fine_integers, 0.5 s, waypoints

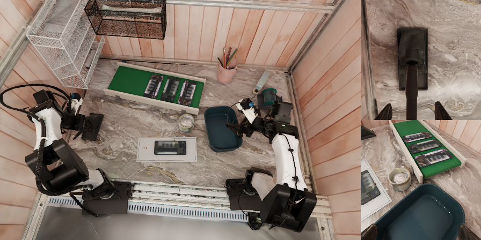R 247 -238 186, 55 67 -51, 77 -64 -2, 92. L 267 425 128, 32 -6 -94, -16 -99 1, 48. Camera -151 0 942, 46 -2 -89, -3 -100 0
24710,-23786,18569,-21881,-10028,-12321,9230,26726,42498,12772,30527,-2439,5122,4763

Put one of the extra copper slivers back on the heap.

24688,-23773,18552,-21880,-10031,-12318,9308,27535,42861,8916,30602,-2328,5270,4770
